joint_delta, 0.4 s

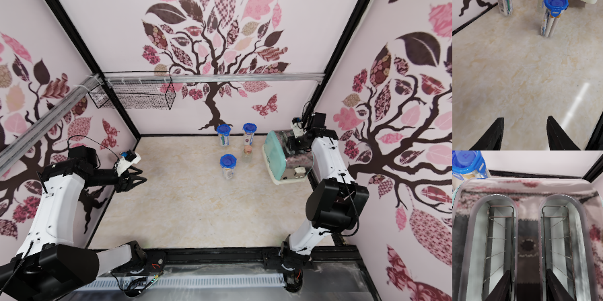R joints -15 101 94 -49 -12 -17, 451 -388 225, 60 6 -80, 10 -100 0, 36. L joints 22 74 74 -75 44 67, 269 288 252, 44 -57 -70, -78 -62 1, 47. Camera -58 -58 796, 64 0 -77, -2 -100 -1

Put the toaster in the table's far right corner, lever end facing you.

R520642656504562554464 L500500500500500500499
